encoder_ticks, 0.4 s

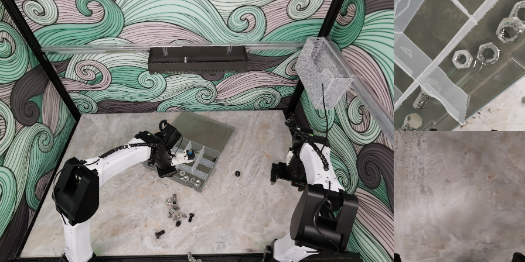R joints -17 89 70 -72 0 -1, 247 -387 118, -1 1 -100, -30 -95 0, 93. L joints -36 114 90 -54 -1 38, 343 46 84, 19 -12 -97, -95 -27 -16, 45. Camera -131 -66 881, 65 0 -76, -2 -100 -2
1849,3062,2840,1231,2048,2040,93,1633,3343,3075,1436,2033,2480,45

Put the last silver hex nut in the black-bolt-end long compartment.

1849,3062,2840,1231,2048,2040,93,1572,3263,2975,1418,2028,2582,45
